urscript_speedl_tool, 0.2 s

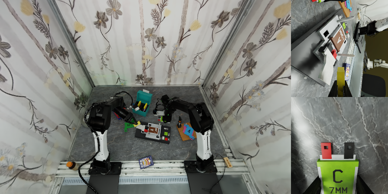R 169 894 486, -9 100 -1, 20 2 98, 54. L -71 796 399, 78 46 -42, 29 -87 -41, 10. Camera 908, 0 78 63, 100 0 0

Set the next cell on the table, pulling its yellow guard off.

speedl(in_tool([0.000, 0.000, 0.000, 0.00, 0.00, 0.00]), a=5) # right
rq_move(220) # right
speedl(in_tool([-0.004, 0.002, 0.002, -0.02, 0.00, -0.05]), a=5) # left
rq_move(248) # left
